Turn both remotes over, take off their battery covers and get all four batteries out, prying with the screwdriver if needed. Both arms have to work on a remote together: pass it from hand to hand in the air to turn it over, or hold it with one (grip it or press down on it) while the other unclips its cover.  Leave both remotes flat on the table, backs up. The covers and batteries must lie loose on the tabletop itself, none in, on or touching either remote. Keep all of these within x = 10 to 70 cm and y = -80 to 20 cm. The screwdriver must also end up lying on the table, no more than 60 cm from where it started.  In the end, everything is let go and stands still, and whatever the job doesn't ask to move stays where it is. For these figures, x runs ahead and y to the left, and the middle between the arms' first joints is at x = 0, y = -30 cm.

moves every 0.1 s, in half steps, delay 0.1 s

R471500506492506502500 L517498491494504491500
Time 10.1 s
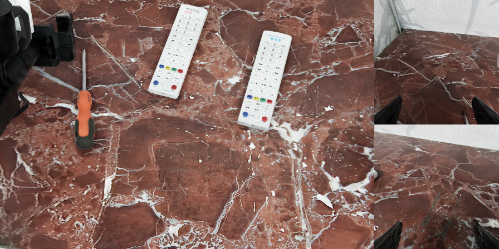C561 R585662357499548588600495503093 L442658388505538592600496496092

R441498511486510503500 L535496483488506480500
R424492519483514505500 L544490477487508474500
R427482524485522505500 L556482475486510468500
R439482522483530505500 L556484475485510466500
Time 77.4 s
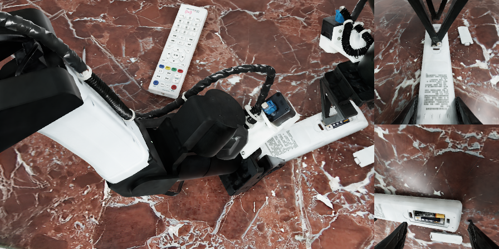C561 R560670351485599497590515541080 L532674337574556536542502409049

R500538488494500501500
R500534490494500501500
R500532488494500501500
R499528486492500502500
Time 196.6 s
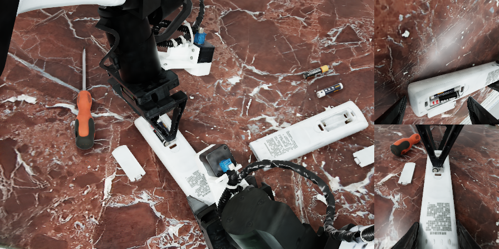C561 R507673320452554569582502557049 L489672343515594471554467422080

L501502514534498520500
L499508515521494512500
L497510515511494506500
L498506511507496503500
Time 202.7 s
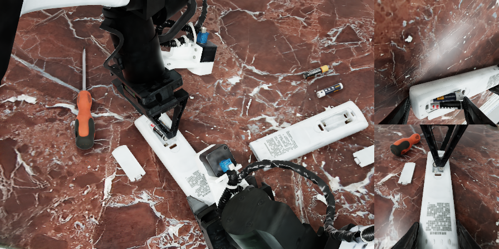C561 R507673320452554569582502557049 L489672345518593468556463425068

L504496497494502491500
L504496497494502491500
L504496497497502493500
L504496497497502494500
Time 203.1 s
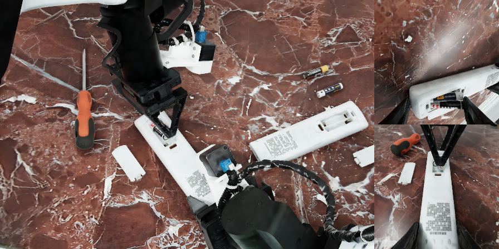C561 R507673320452554569582502557049 L489672345520592466555461426068

L504498497
L504498497
L504498497
L504498497
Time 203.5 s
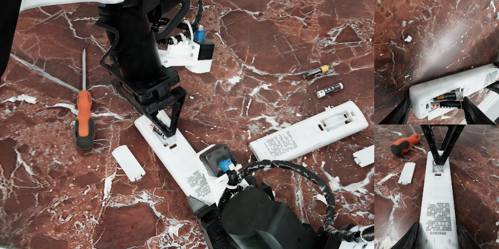C561 R507673320452554569582502557049 L489672345521591465554460426068

L504498497
L504498497
L502494500500502500514
L500492502500502500509
L499488504
L499484506
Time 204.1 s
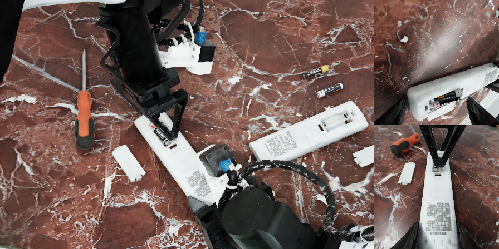C561 R507673320452554569582502557049 L489672345521591464552458426077

L493454516503490504500
L487424525503482507500
L488430521506466511500
L489448506507454517500
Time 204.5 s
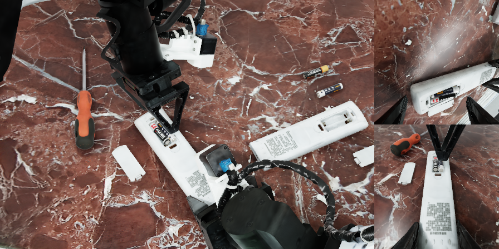C561 R507673320452554569582502557049 L490668348522591465555459427077

L490464490506444521500
L492470489510440522500
L499474496514438522500
L502476502516438521500
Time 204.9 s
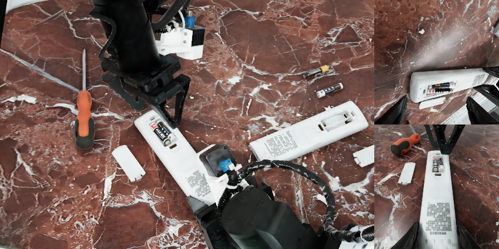C561 R507673320452554569582502557049 L489667344521593469576464446077

L503478506518436521490
L502478508519436523490
L502478508519436523488
L502476510521434522493
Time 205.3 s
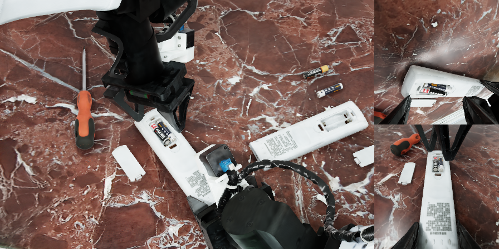C561 R507673320452554569582502557049 L491668342518595476590474466063

L500478508520434521490
L498478509520434521493
L498476509520432521489
L498476511522432520492
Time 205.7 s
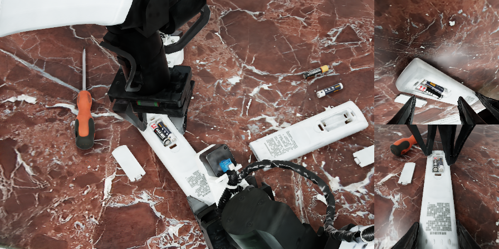C561 R507673320452554569582502557049 L492668341514597482598483486052

L498476509522432520489
L498476509522432520493
L496476509522432520490
L496476509522432520493
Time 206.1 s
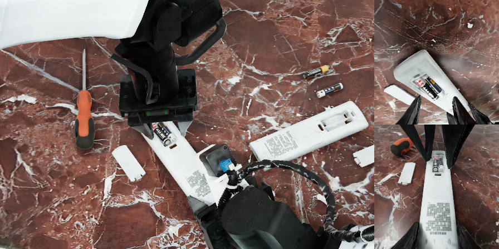C561 R507673320452554569582502557049 L494669339508599488599493512038

L494476509522432520495
L493476507522432520500
L493476507522432520500
L493476507521432522500
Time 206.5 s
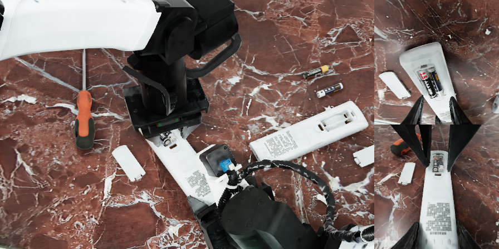C561 R507673320452554569582502557049 L495669337501600493592501540034

L492476512518448517500
L489480514517462513500
L485480515514474510500
L484480513514482510500
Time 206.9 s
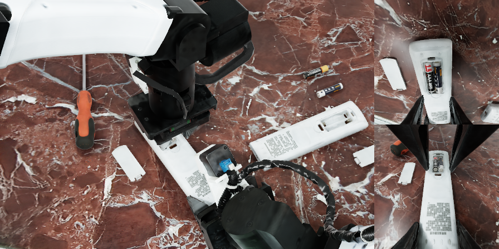C561 R507673320452554569582502557049 L495669337499600495585503552034

L486480513512486508500
L486480513512488508500
L490482512511492506500
L494484509509494502500
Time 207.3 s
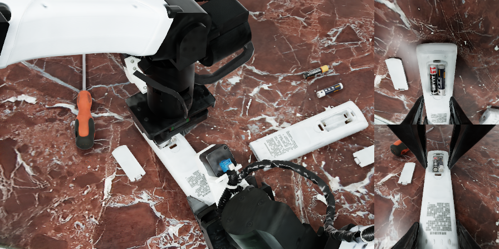C561 R507673320452554569582502557049 L494668338495600498582505557034

L497486507506498501500
L501486504
L503488504
L502492502
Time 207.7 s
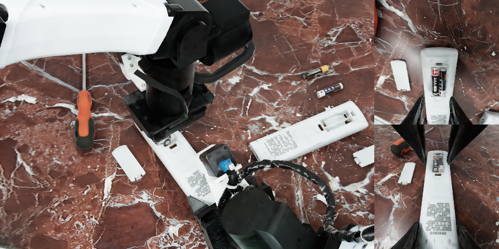C561 R507673320452554569582502557049 L493667339494600500582505558034

hold
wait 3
L502512498
L502518498502502500500
L502524498
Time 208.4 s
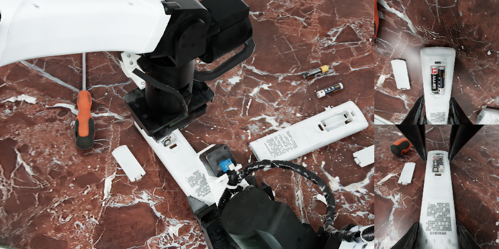C561 R507673320452554569582502556049 L494666339495600501582504558034

L502530498
L502532500502502500500
L500528502
L500530500
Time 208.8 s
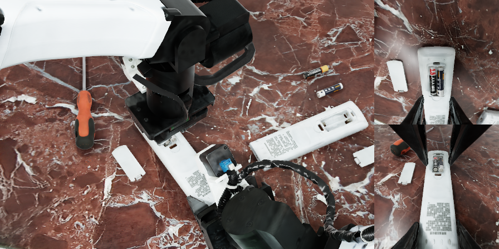C561 R507673320452554569582502556049 L494668339496600502582502557034

L498532500
L498530498
L496526499
L496524499
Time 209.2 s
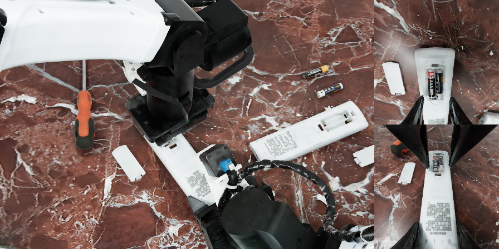C561 R507673320452554569582502556049 L494670339497600503582501557034

L496522499
L495522497
L495522497
L495522497
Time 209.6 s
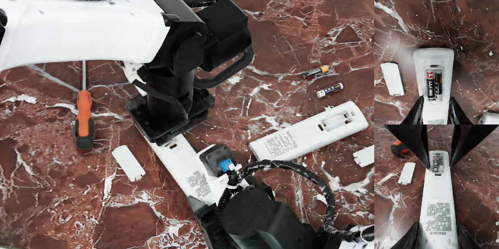C561 R507673320452554569582502556049 L494670339497600503582501557034

L498516498
L498510498
hold
hold
